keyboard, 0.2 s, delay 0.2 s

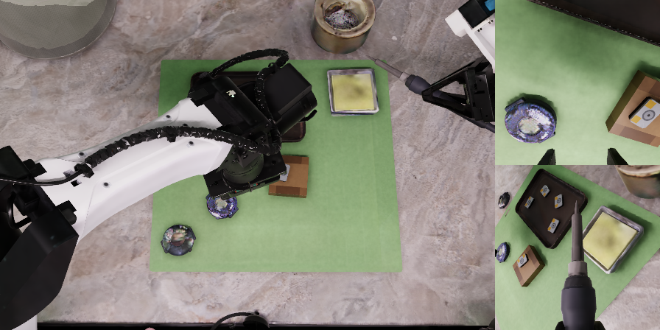R 245 735 349, -77 62 17, 58 55 60, 18. L -8 796 247, 6 100 5, 94 -7 33, 36. Camera 859, -1 95 32, 100 1 0

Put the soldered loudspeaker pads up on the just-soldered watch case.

R> x18 L> d15 f1 w6 e8 j1 x1
